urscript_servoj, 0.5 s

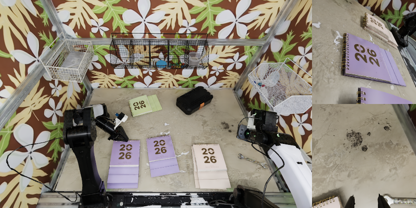R joints -12 61 49 -42 5 7, 276 -371 166, 53 -20 -82, -35 -94 0, 29. L joints 8 129 84 -81 46 99, 299 230 47, -32 -76 -57, -86 -1 51, 13. Camera -45 62 795, 63 0 -78, 0 -100 0
servoj([-0.2019, 1.0684, 0.8507, -0.7374, 0.0905, 0.1242]) # right
rq_move(179) # right
servoj([0.1476, 2.2531, 1.4640, -1.4084, 0.7945, 1.7226]) # left
rq_move(221) # left

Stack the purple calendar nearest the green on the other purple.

rq_move(178) # right
servoj([0.1399, 2.2662, 1.4369, -1.4058, 0.7453, 1.7173]) # left
rq_move(255) # left
